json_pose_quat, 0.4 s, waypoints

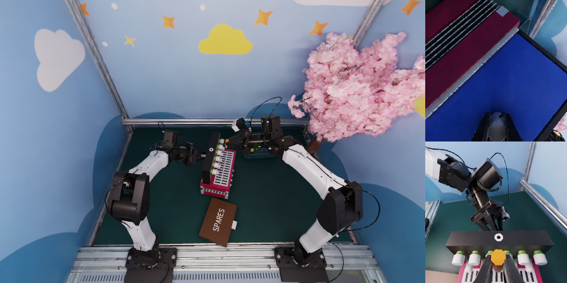R 371 -13 307, 22 92 -33, 97 -24 -2, 14. L 396 96 179, 24 -87 -44, 69 -17 70, 16. Camera -131 65 903, 65 -1 -76, -1 -100 1
{"right": {"position": [0.371, -0.013, 0.307], "rotation": [0.361, -0.646, -0.499, -0.450], "gripper": 0.014}, "left": {"position": [0.396, 0.096, 0.179], "rotation": [0.520, 0.756, 0.383, -0.108], "gripper": 0.016}}

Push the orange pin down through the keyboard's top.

{"right": {"position": [0.389, 0.046, 0.308], "rotation": [0.362, -0.640, -0.500, -0.458], "gripper": 0.000}, "left": {"position": [0.397, 0.097, 0.181], "rotation": [0.523, 0.756, 0.381, -0.103], "gripper": 0.000}}
